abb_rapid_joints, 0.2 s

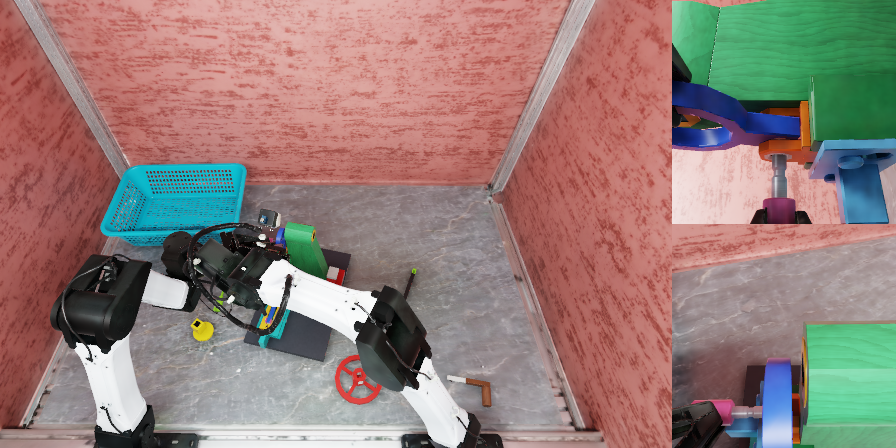R joints 60 125 114 -53 56 61, 364 58 199, 85 -20 -50, -23 -97 -1, 10. L joints -8 115 46 70 58 89, 410 98 152, 40 -92 0, 0 0 -100, 13. Camera -123 -66 882, 63 -1 -78, 0 -100 1
T_ROB_R: MoveAbsJ [60.2,124.7,114.0,-53.2,56.0,60.7], vmax, fine, tool0;
T_ROB_R: g_MoveTo 9.6;
T_ROB_L: MoveAbsJ [-8.1,114.6,45.7,70.4,57.8,88.8], vmax, fine, tool0;
T_ROB_L: g_MoveTo 13.3;

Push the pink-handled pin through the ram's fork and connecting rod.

T_ROB_R: MoveAbsJ [60.2,124.7,113.9,-52.9,56.1,60.5], vmax, fine, tool0;
T_ROB_R: g_MoveTo 0.0;
T_ROB_L: MoveAbsJ [-8.3,114.5,45.5,70.6,57.6,88.8], vmax, fine, tool0;
T_ROB_L: g_MoveTo 0.0;
